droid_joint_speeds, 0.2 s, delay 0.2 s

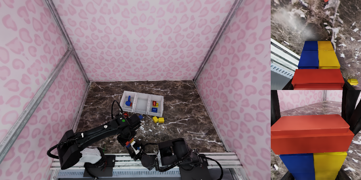R joints 94 125 32 77 48 11, 94 99 29, 69 69 -21, 71 -71 0, 63. L joints -56 76 56 -68 7 -101, 105 113 99, -8 -9 -99, 71 -70 1, 63. Camera -116 58 889, 64 1 -77, -1 -100 -1

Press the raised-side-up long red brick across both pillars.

[0.00, 0.00, -0.01, -0.04, 0.00, 0.03, 0.36, -0.03, -0.39, 0.26, 0.05, 0.12, -0.07, 0.76]
